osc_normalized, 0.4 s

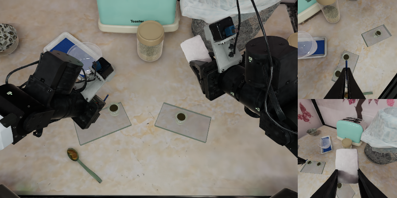R 313 -126 239, 75 44 -49, 51 -86 2, 44. L 256 113 124, 40 -42 -81, -69 -73 3, 2. Camera -2 1 695, 43 -2 -90, 2 -100 3

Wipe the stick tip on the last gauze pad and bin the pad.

[0.172, -0.500, 0.384, 0.019, -0.028, -0.214, 0.31, -0.067, 0.038, -0.236, 0.552, 0.346, -0.296, 1.00]
